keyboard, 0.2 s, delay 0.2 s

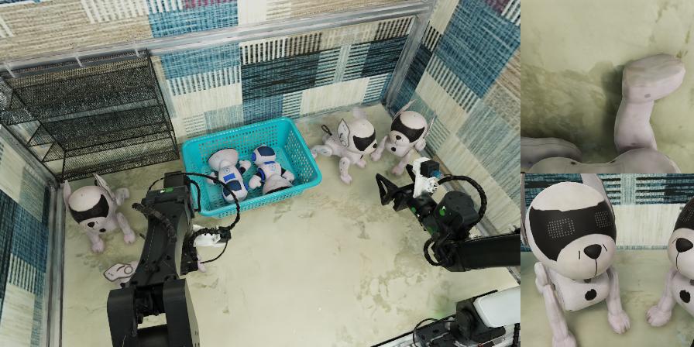R 357 686 477, -35 9 93, 94 6 35, 92. L -189 754 285, -16 99 -3, 23 1 -97, 91. Camera 823, 0 82 57, 100 -1 0

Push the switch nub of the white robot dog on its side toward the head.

-
